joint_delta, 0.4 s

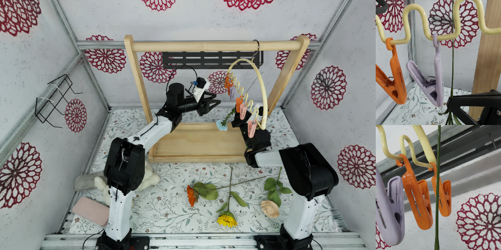R joints 14 114 51 82 -1 25, 498 -175 260, 90 25 36, 38 -84 -38, 1. L joints -25 124 103 18 47 0, 492 -64 310, 30 -95 -2, -95 -30 2, 41. Camera -59 59 798, 64 -1 -77, -1 -100 0

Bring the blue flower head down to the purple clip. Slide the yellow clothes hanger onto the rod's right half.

R500500500500500500499 L499504503504501491501
